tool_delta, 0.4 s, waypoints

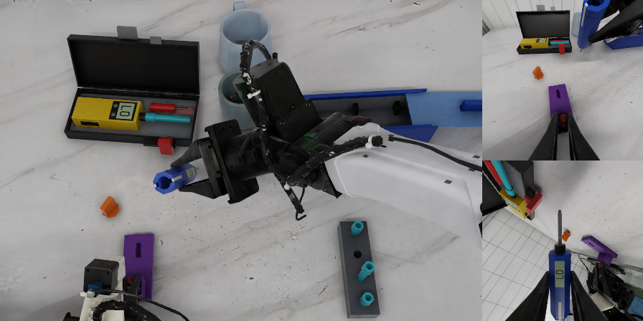R -85 590 296, -83 56 3, 30 49 -82, 28. L -158 646 156, 11 48 87, 99 0 -12, 13. Camera 703, -1 88 47, 100 1 0

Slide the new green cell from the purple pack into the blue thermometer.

R507511506498500501495 L501500500500501501494
